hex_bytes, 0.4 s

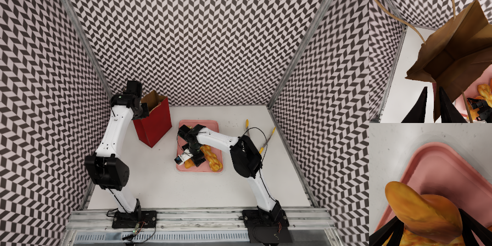R 37 850 425, -6 100 -5, -56 1 83, 94. L -232 611 554, -12 84 52, 98 0 21, 20. Camera 879, -1 78 63, 100 1 0

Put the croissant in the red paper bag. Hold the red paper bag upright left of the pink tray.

7F98038098058137F86D78038017FD800800800FE7
